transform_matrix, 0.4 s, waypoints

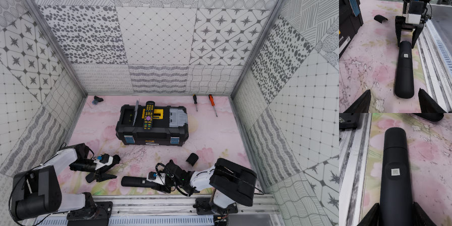R 113 1 21, 7 77 -63, 99 -10 -2, 46. L 161 193 105, -3 -88 -48, -100 -1 8, 64. Camera -86 -51 896, 60 -4 -80, -3 -100 2
right matrix: 0.081 0.994 0.069 0.113 0.629 -0.105 0.770 0.001 0.773 -0.019 -0.634 0.021; gripper: 0.046
left matrix: 0.070 -0.997 -0.031 0.161 -0.481 -0.006 -0.876 0.193 0.874 0.076 -0.481 0.105; gripper: 0.064

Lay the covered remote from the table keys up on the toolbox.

right matrix: 0.188 0.977 0.100 0.122 0.479 -0.179 0.859 0.012 0.858 -0.114 -0.502 0.071; gripper: 0.030
left matrix: 0.299 -0.951 0.081 0.182 -0.356 -0.190 -0.915 0.205 0.886 0.244 -0.395 0.169; gripper: 0.074
